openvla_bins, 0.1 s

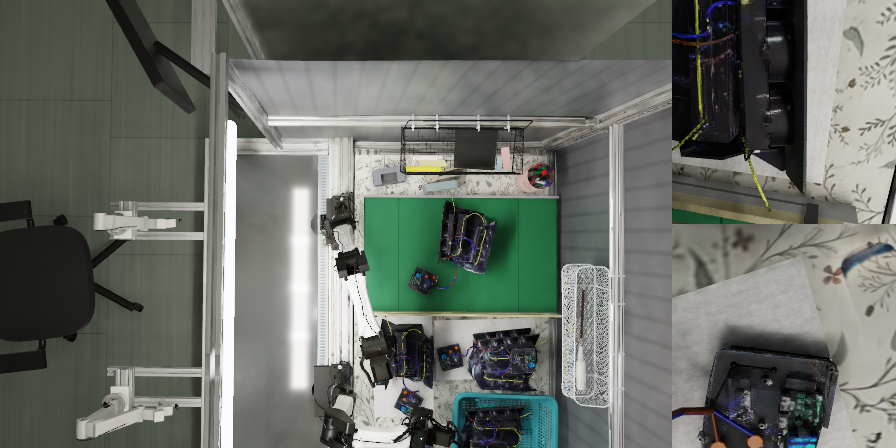R 287 659 1839, 19 13 97, -29 96 -7, 51. L 145 401 1774, 17 20 97, -98 10 15, 34. Camera 1993, -2 -3 -100

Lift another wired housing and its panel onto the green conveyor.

123 128 129 129 128 130 145 127 132 130 129 129 128 96
